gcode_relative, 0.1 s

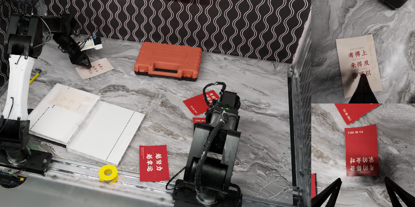R 202 -289 44, 44 15 -88, 18 -98 -8, 93. L 497 263 33, 21 -43 -88, -83 -55 7, 0. Camera -569 -286 938, 70 17 -70, 23 -97 0

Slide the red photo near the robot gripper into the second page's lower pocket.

T1 G91 G1 X-0.3 Y-0.1 Z0.1 A0.0 B0.0 C0.0 S93.4
T2 G91 G1 X0.9 Y0.3 Z0.3 A0.1 B-0.2 C0.0 S0.0
